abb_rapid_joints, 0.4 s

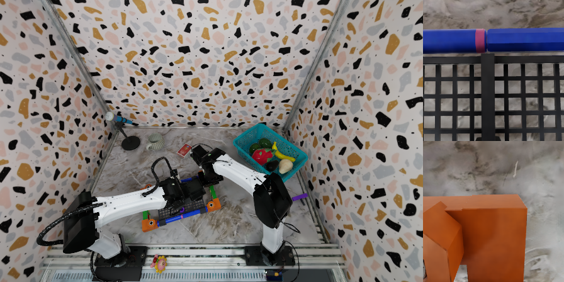R joints 43 107 87 -64 4 26, 280 -58 114, 13 3 -99, 29 -96 1, 16. L joints -61 92 67 -59 -27 -76, 212 79 121, 46 13 -88, 29 -96 0, 8. Camera -114 -55 889, 64 -1 -76, 0 -100 1
T_ROB_R: MoveAbsJ [43.0,106.9,87.5,-64.4,3.9,26.0], vmax, fine, tool0;
T_ROB_R: g_MoveTo 16.1;
T_ROB_L: MoveAbsJ [-61.2,92.3,67.4,-59.2,-27.5,-76.4], vmax, fine, tool0;
T_ROB_L: g_MoveTo 7.9;

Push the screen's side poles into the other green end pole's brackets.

T_ROB_R: MoveAbsJ [42.8,106.8,87.7,-64.1,3.4,25.8], vmax, fine, tool0;
T_ROB_R: g_MoveTo 31.1;
T_ROB_L: MoveAbsJ [-61.4,92.3,67.6,-59.3,-27.6,-76.4], vmax, fine, tool0;
T_ROB_L: g_MoveTo 0.0;
